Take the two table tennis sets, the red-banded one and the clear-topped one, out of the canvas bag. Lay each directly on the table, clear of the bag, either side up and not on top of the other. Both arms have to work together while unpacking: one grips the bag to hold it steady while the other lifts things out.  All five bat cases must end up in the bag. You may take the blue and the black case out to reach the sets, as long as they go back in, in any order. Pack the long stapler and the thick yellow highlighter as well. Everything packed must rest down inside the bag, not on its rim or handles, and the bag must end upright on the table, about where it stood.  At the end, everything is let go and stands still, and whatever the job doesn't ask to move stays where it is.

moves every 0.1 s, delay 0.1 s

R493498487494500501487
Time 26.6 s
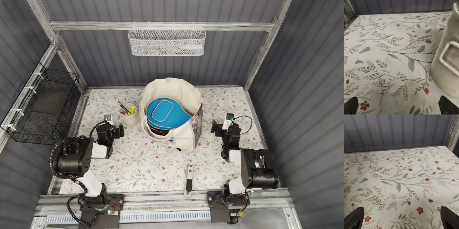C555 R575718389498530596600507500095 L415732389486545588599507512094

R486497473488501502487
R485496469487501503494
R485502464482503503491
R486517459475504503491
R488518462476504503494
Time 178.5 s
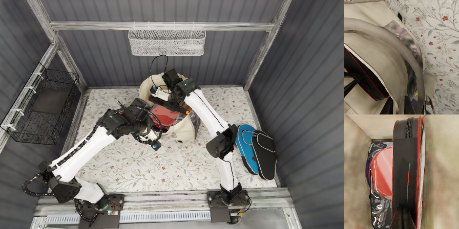C555 R499685391472589536539476589003 L480677352528584546428550452012

R502507500
R502507500
R502507500
R502507500
R502507500
R502507500
R502506500
R502507500
R502506500
R502507500499500498505
R502508499499500498505
R501509497499500498511
R501509496500500498510
R501509496500501498514
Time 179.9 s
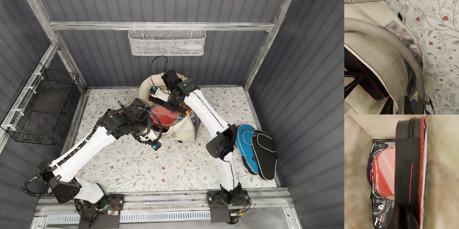C555 R498686391472589535538477589011 L480677352528584546428550452012

R501508497500501498509
R502508498502502496513
R503508499505502495509
R504508499507502493513
R505508502509503493509
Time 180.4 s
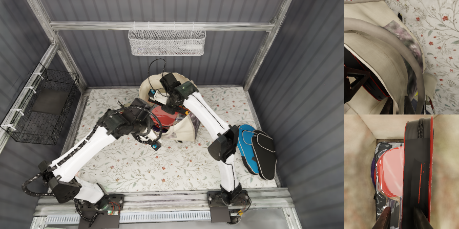C555 R497687388472589536537475590032 L480677352528584546428551452012

R506507504511503492513
R508506506513504492509
R509505509515505491514
R511504512517505491510
R513502516518506491505
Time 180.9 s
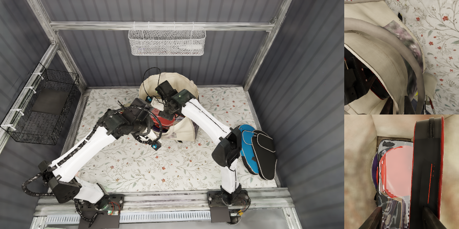C555 R495691383476587543533466588053 L480677352528584546428551452012

R515499521519506491500
R517497524520507491500
R518495526521507491500
R519493528522507490500
R521491529523508490500
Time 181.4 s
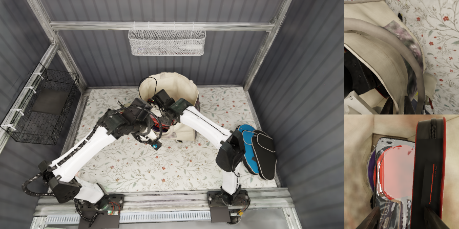C555 R494694382480583553529453584055 L480677352528584547429551451012

R521491530523508490500
R522491529523509490500
R523492527520508490500
R523493525516507490500
R522495522512507490500
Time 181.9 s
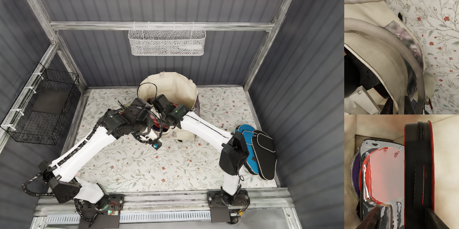C555 R494693385483573566530440574055 L480677353528584547430551451012

R522495519510507491500
R521496517508507492500
R520496516507507493500
R520496516507507494500
R519496515507507494500
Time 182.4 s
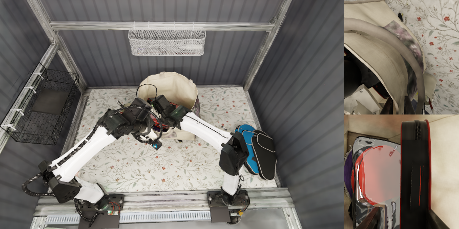C555 R495692386485571569527436572055 L480677353528584547430551451012

R519496515506507495500
R519496515506507495500
R519497514506507495500
R519497514506507495500
R519497514506507495500
R519496514506507495500
R519497514506507495500
R519497514506507495500
R519497514506506495500
R519497514506506495500
R500500500500500500500
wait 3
R502499502500500500496
R503498504
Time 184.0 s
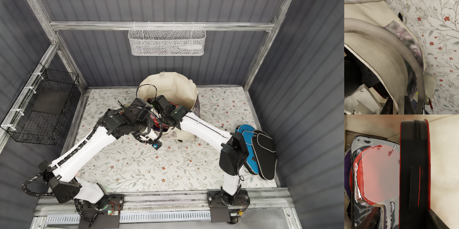C555 R495692387486570570527435571055 L480677353528584547430551451012

R503498505500500500491
R503498506500500500493
R503497507500500500490
R504497508500500500493
R504499509500500500495
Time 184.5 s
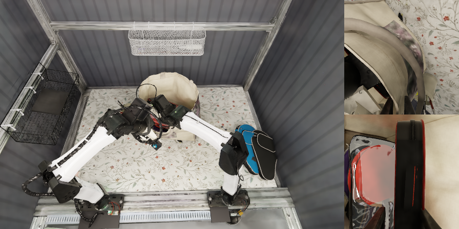C555 R495692387487570570527435571041 L480677353528584547429551452012

R505500510
R506502513499500500500
R508503516498501500500
R510505519496502500510
R512506521495504500510
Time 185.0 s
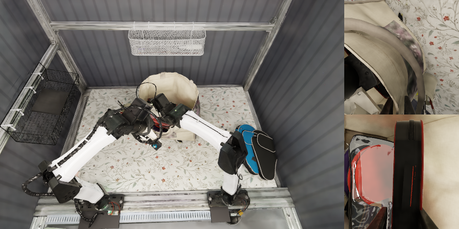C555 R495692387487572568526436572040 L480677353528584547429551452012

R513506521496504499506
R515506522497506499505
R507488514500504502500
R505479512501503503500
R504477512502503504500
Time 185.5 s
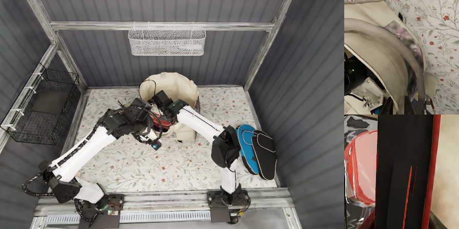C555 R499701392495580560526443578052 L480677353528584547428551452012

R504478513502503504500
R504478512504502504500
R503478511505502505500
R503478511506501505500
R503478511506501505500
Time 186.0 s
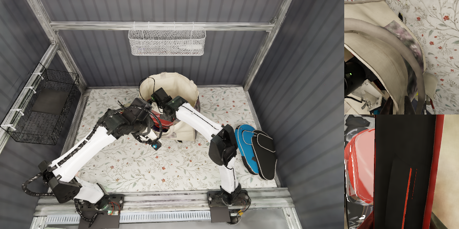C555 R499701393496582557527446580052 L480677353528584547428551452012

R503478511506501504500
R503477511507501504500
R502478511507501504500
R502479510507501503500
R502479510507501503500
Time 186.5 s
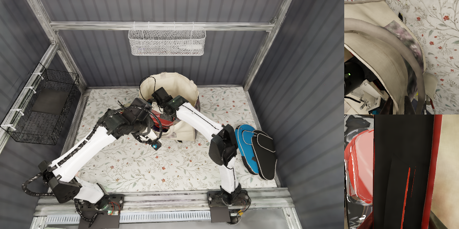C555 R499700393495583556528447580052 L480677353528584547428551452012

R502480509507501503500
R501482507506501502500
R498485504505500502500
R495487499504499502500
R493491496502499502500
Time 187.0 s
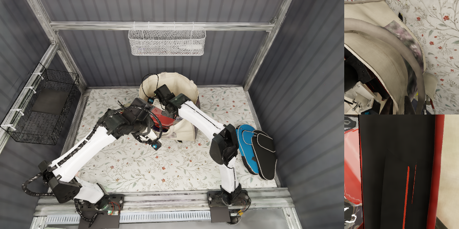C555 R501697397496580560530444577052 L480677353528584547428551452012

R493495494
R493499493
R494501493
R495501494
R496501495
R496501495
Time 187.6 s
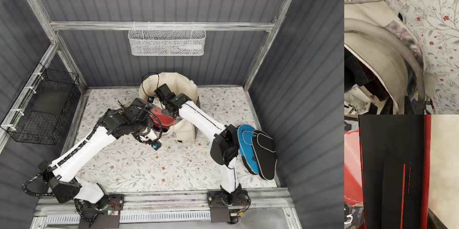C555 R501695397495578562531442575052 L480677353528584547428551452012

R497502496
R498503497
R499503497
R500503498
R500503498
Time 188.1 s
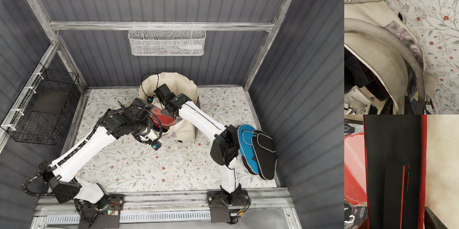C555 R501695397494578562531443576052 L480677352528584547428551452012

R500503499
R500502499
R500502500
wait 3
R500502499500500499494
R499504498500500499494
R499504497500500499489
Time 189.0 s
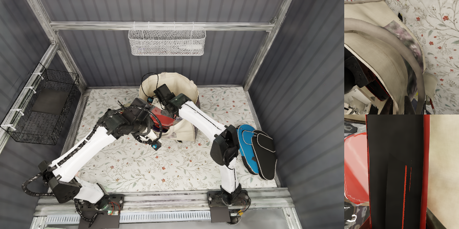C555 R500695396494579561531444577049 L480677352528584547428551452012

R499505497500500500492
R500506497501500500460
R500506496501500499460
R500506497500500499464
R500506498500500499465
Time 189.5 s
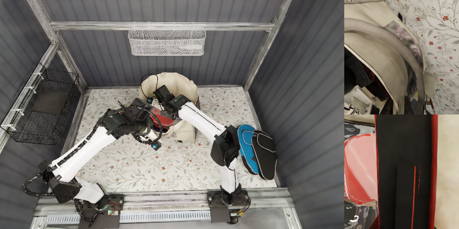C555 R500695395493579561531443576035 L480677352528584547428551452012

R501506498500500499466
R501506498500500499466
R501506498
R501505498
R501505499
R501505499
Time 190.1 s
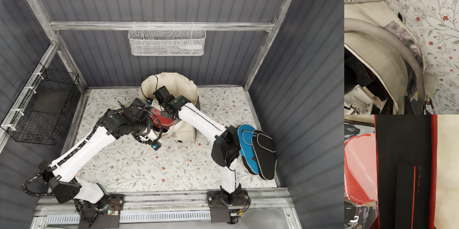C555 R500696395493578562531443576035 L480677352528584546428551452012

R501504499
R501504499
R501504499
R501504499
R501504499
R501504499
R501504499
R501504499
R500503499
R500503499
R500503499
R500503499
R499494495500499499490
R498484490501498498490
R496473486502497499490
R495462483503496500490
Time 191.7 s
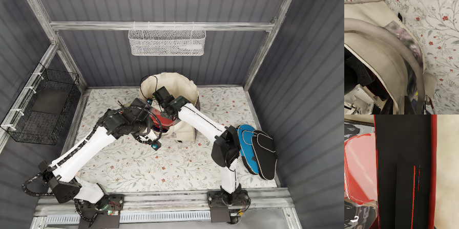C555 R499696394494578562530442576035 L480677352528584546428550452012

R496449483504495503490
R496437487507495506490
R497437495509497508490
R496427501514498512490
R495419503517498514490
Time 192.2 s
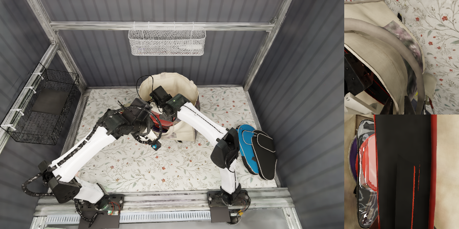C555 R498691386493583556524447581035 L480677352528584546428550452012

R496426504516499513490
R496431506516499513490
R496428505518500513490
R496421504519501514490
R496425505519501514490
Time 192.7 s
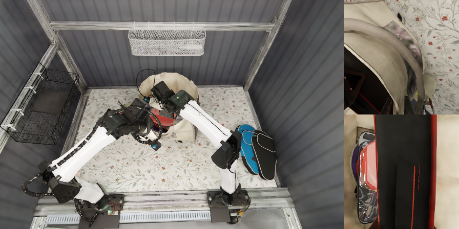C555 R497681385488580558526446580035 L480677352528584546428550452012

R496425506519502514490
R497425505520503512490
R496417505523504512490
R496428507522504511490
R497439510521505509490
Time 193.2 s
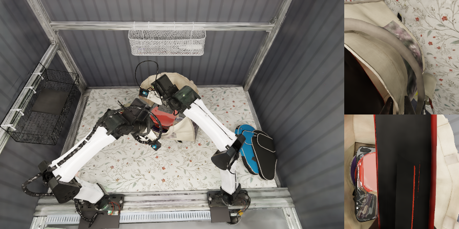C555 R495663383480572566529440575035 L480677352528584546428550452012

R497444511523503504490
R494432512529500502490
R497425513532499499490
R501422514533499498490
R517428518530504495490
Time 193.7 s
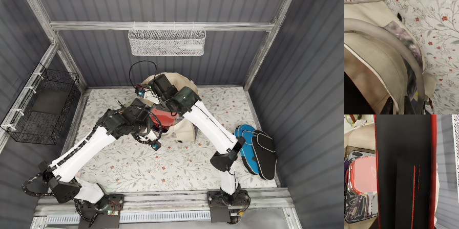C555 R493655382480565574521430568035 L480677352528584546428550452012

R531436520527509492490
R544442519524514489490 L501498499498502498490
R552448518521517487490 L501496498496503497490
R560453518519519486490 L501495497494505496490
R566457518518522484490 L503493495492506494490
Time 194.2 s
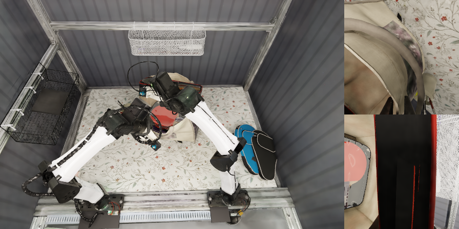C555 R499648384490556582509418557035 L480677352528585545427550453012

R560462517516521487490 L503494495493504494490
R563464514515522487490 L504494494493504494490
R557465510514520489490 L505492495493504493490
R548466508514517492490 L505492496494504493490
R553469507513519492490 L505491495494505492490
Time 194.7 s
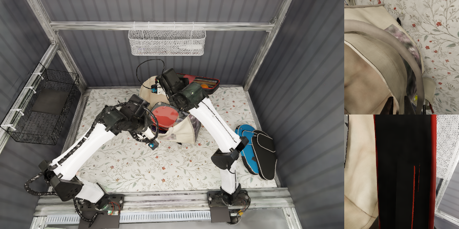C555 R515647390514552584501415553035 L479676351532587538426548453011

R562470508512522492490 L505490494494505491490
R565471508512523492490 L505490493493504491490
R572477508510526490490 L506490491492503491490
R579483508508529488490 L505489489492503491490
R579486507507529487490 L504490487492502491490
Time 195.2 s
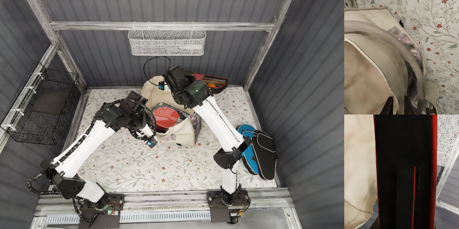C555 R525646392524550583504414551034 L480676352535587535425548455012

R579493507505530486490 L504490485493502492490
R564492506507527491490 L504491487495502493490
R549487506510522495490 L503491489496501493490
R546491510511522497490 L503491491497501494490
R547495512511523498490 L503492491497501494490
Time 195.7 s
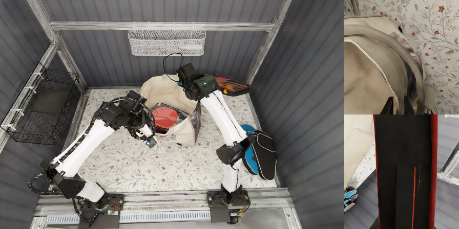C555 R548652396550551570510417554034 L480676350538588530426548453011

R547496512510523497490 L503493492498501494491
R546499514510523497490 L502493492498501494491
R545499515511522498490 L502495492498501494491
R543496515513521498490 L503495493498501494491
R543496516514520499490 L503496493498501494491
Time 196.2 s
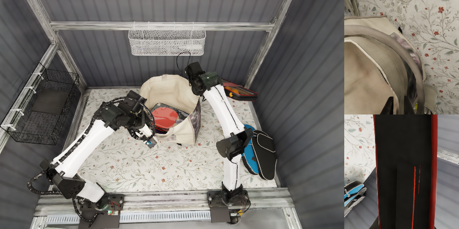C555 R562661401563555555524419553034 L480676350538588530426548453011

R541499517514519499490 L503497495498501495491
R540503520513518499490 L503498495498501495491
R529498517512513498490 L503497495498501495491
R527501519512512499490 L503497495498501495491
R528503521513512500490 L504497496498501495491
